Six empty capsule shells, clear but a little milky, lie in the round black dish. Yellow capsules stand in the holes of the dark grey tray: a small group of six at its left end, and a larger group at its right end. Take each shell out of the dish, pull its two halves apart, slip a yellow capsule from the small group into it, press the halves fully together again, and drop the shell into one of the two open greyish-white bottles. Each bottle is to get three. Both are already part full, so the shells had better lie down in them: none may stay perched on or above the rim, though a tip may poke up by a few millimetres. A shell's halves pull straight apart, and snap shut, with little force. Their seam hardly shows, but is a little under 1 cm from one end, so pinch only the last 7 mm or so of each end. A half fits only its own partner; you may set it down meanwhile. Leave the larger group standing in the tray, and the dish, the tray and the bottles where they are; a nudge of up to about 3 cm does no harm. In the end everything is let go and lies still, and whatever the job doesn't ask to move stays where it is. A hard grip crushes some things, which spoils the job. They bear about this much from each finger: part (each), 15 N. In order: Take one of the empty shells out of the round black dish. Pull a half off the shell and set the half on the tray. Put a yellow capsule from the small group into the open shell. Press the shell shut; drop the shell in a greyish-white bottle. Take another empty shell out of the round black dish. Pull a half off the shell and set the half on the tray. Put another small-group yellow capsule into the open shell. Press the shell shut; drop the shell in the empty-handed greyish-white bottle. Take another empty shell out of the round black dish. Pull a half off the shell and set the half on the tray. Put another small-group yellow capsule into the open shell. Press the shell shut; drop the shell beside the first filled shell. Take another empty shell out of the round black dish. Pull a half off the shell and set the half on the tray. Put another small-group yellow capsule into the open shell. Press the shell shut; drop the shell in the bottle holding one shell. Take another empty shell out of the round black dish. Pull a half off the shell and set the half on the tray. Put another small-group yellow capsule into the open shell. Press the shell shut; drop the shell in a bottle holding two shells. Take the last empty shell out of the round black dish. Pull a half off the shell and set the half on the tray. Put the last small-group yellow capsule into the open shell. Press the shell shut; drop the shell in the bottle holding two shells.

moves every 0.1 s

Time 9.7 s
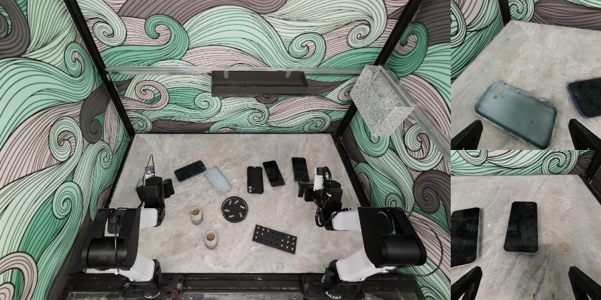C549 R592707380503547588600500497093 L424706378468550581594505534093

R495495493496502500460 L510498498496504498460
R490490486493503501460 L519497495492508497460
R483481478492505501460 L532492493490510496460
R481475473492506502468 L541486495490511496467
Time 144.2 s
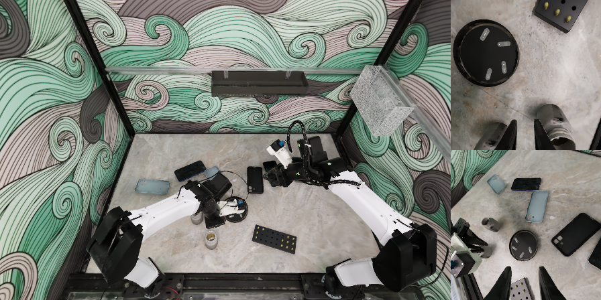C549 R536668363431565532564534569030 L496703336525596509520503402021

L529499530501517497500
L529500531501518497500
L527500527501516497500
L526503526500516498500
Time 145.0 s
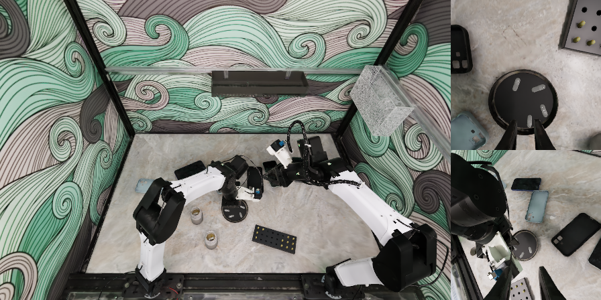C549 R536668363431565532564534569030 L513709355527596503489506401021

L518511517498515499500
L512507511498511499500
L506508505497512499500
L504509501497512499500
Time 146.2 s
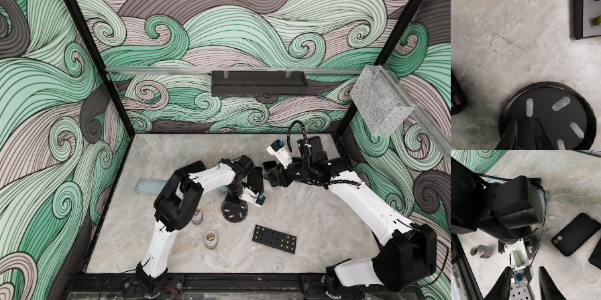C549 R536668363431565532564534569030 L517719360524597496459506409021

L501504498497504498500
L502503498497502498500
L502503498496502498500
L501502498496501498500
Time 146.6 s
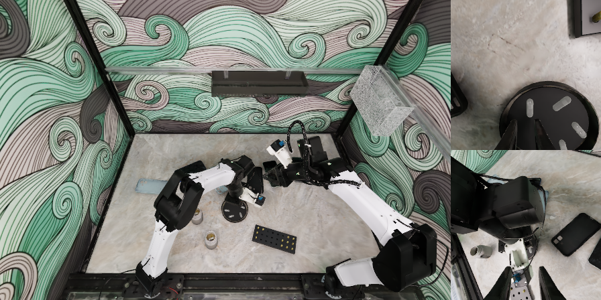C549 R536668363431565532564534569030 L517719360524597496458506410021

L501502498496501498500
L501501498497501498500
L502501498497501498500
L502501498497501499500
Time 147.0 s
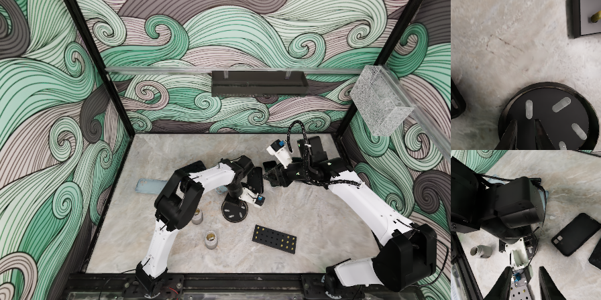C549 R536668363431565532564534569030 L517720360524597494457505410021

hold
hold
L500498500
L499498500
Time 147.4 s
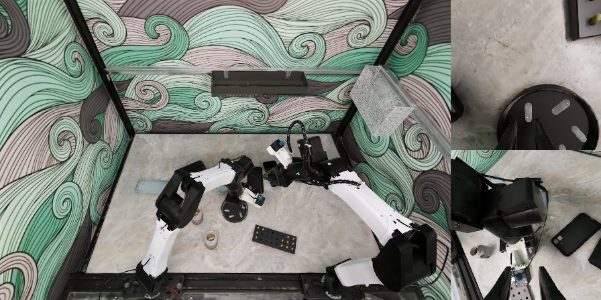C549 R536668363431565532564534569030 L517720359525597492457504410021

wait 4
L499501501
L498504501499499501500
L498506500
L497509500498499502500
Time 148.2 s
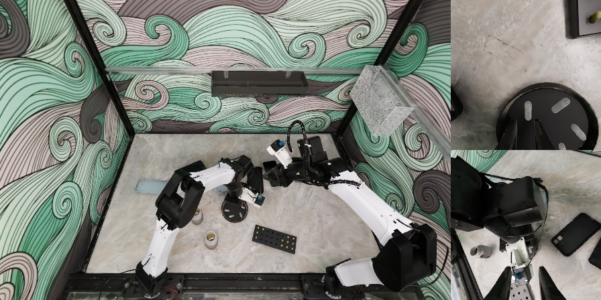C549 R536668363431565532564534569030 L517720360524597492457503410021

L498510499
L498510498
L498506499
L499504499
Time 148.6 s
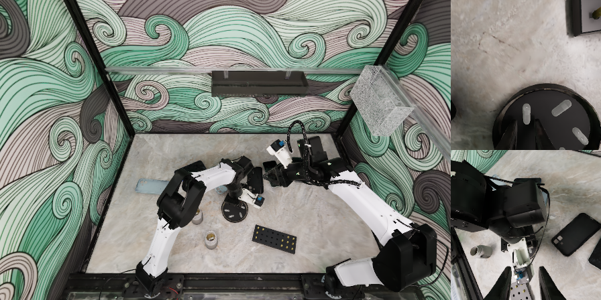C549 R536668363431565532564534569030 L516722359524597490457502410021

L499504499
L499504499
L499504499
L499504499
L499504499
L498504499
L498504498
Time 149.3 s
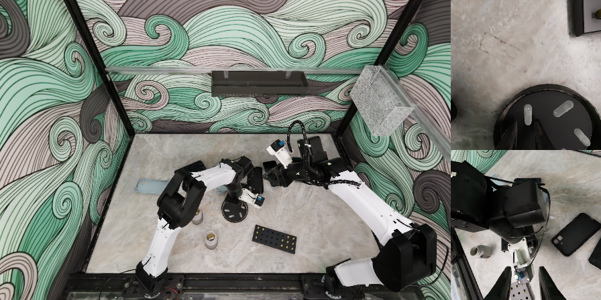C549 R536668363431565532564534569030 L517722359524597491457502410021

L498503498
L498502499
hold
hold
hold
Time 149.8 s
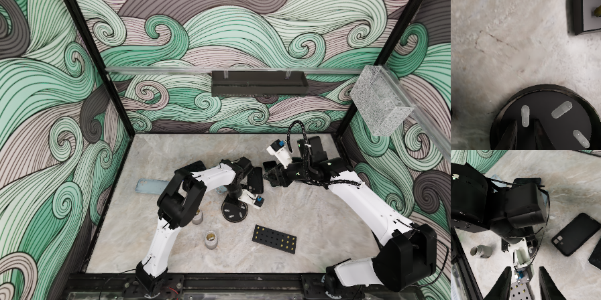C549 R536668363431565532564534569030 L516723359523597490457501410021

L500500500500500501488
L500500500500500501488
L500500500500500500494
hold
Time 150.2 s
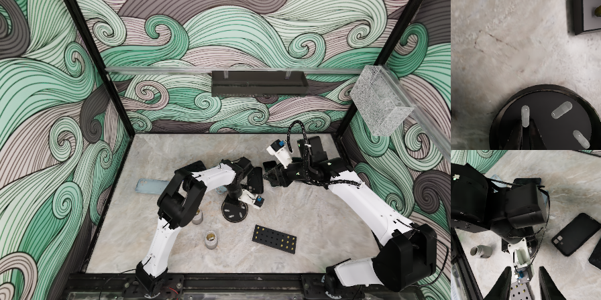C549 R536668363431565532564534569030 L516723359523597490457501410010

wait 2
L500495501
L501490502502500499500
L502486503502500498500
L503482504503500497500
L503477504501494492500
L503472504499489487500
L503467502497484482500
L506463503498482478500
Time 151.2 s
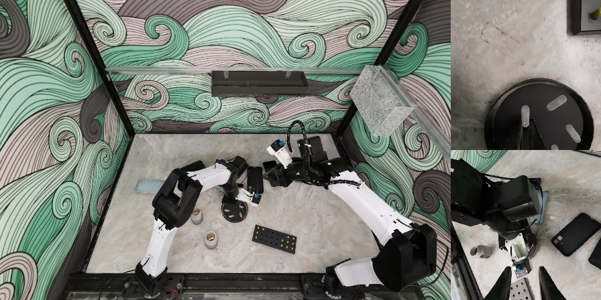C549 R536668363431565532564534569030 L514721359530595489468499405010

L511461503499481476500
L514462503500481475500
L515462504500481474500
L514462506501481473500
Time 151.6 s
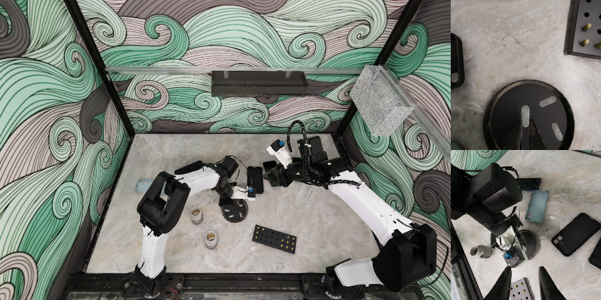C549 R536668363431565532564534569030 L513716357547588493488499401010

L514460507503481472500
L515459508505481472500
L516457509507482472500
L517456510509482472500
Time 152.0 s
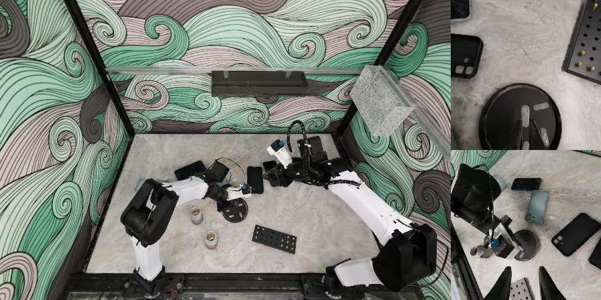C549 R536668363431565532564534569030 L513712355562578504509498400010

R494506495498498499492 L516455511510481472500
R488513491496495497492 L515454511511481472500
R481522485494494496495 L515453510513481472500
R475529480493493495500 L515453510514482473500
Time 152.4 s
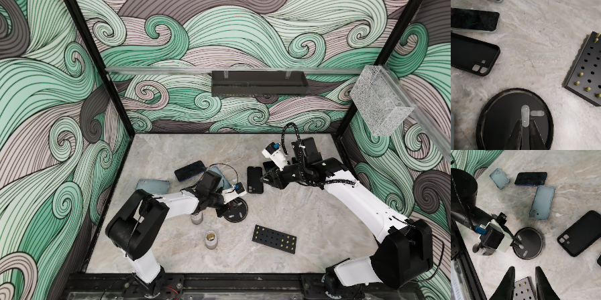C549 R532672360431568526561535571022 L512709354573566520529496405010

R481524483495495496500 L515455511515486478500
R482527485495496496500 L515455512516486479500
R482526489496497496500 L513455511517485480500
R482526490496497496500 L510458508516486481500
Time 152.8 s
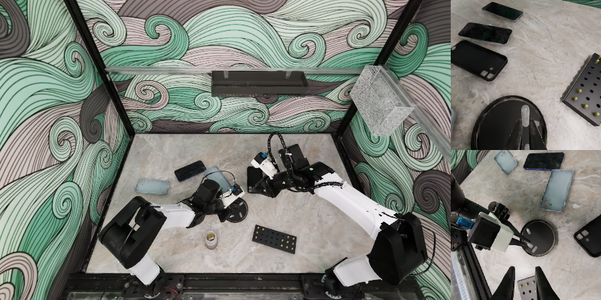C549 R525679354432572516557537573022 L513706352576556533542496409010

R483524492496497496500 L509457507517485480500
R487520496496497497500 L508455508518485480500
R490517498497498497500 L508455507518485481500
R493512499498498498500 L508455510517488483500
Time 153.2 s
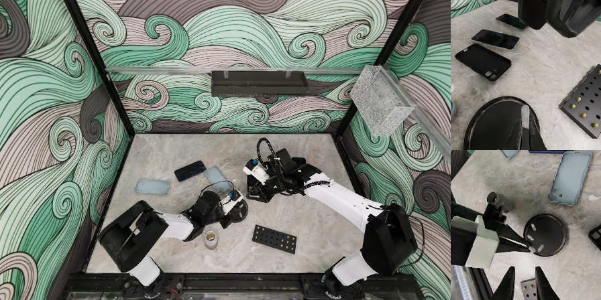C549 R521685352435575510556539574022 L514706350576548544551497414010

R493508500498497498500 L507455510517489483500
R494506501498496498500 L505459507517489483500
R493505501498495497500 L505464502516489484500
R494502499499495498500 L505466503514492486500
